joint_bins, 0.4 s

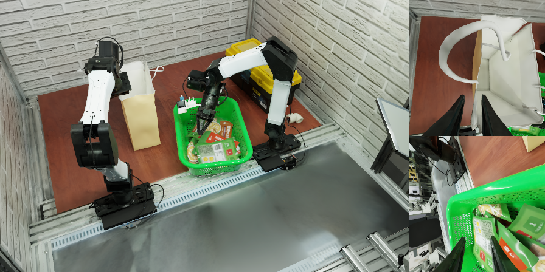R joints 45 90 58 -54 -43 -16, 114 -31 117, -45 52 -72, 71 -28 -65, 40. L joints -20 63 74 -65 -3 -15, 259 219 274, 57 -14 -81, -10 -99 11, 27. Camera -738 326 1025, 64 -28 -71, -40 -92 0

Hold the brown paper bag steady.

127 133 122 136 126 126 116 129 129 126 131 128 129 76
